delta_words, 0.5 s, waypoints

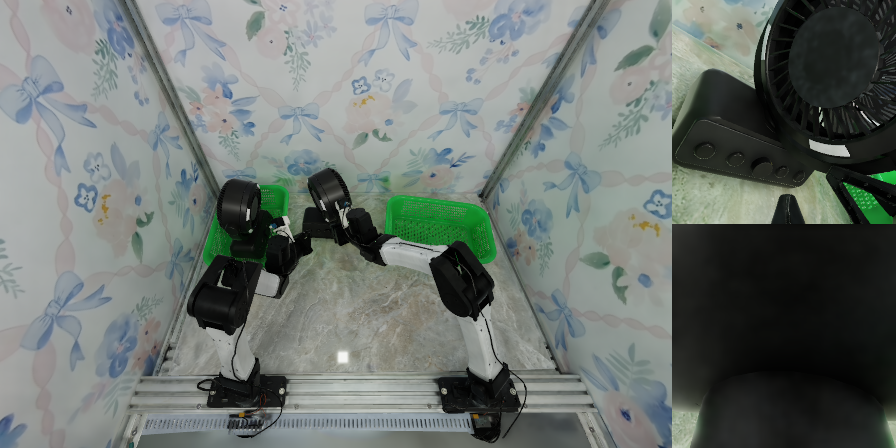R 17 758 607, -41 48 78, 89 0 46, 59. L -90 755 563, 41 22 89, 71 -69 -15, 0. Camera 882, 0 78 63, 100 0 0

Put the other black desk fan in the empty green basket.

R left 3 up 5 away 6 tipaway 0 close 13
